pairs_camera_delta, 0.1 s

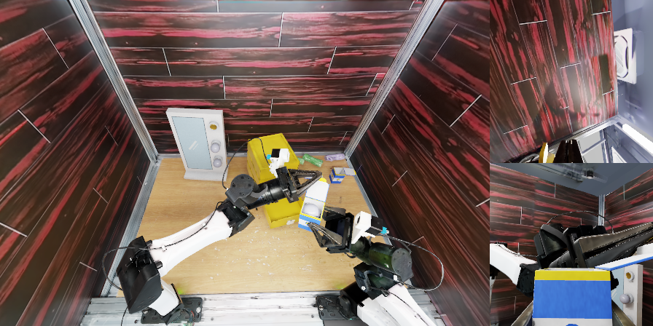R 179 135 506, -82 -56 -12, 41 -71 57, 49. L 179 32 506, 92 -35 -19, -34 -45 -83, 0. Camera 882, 1 -66 -75

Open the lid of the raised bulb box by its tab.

R: position x=-1 y=+0 z=+2 rotation rx=-0.4 ry=+0.4 rz=+0.0 grip=-1 | L: position x=+3 y=+4 z=+5 rotation rx=-1.0 ry=-0.4 rz=+1.2
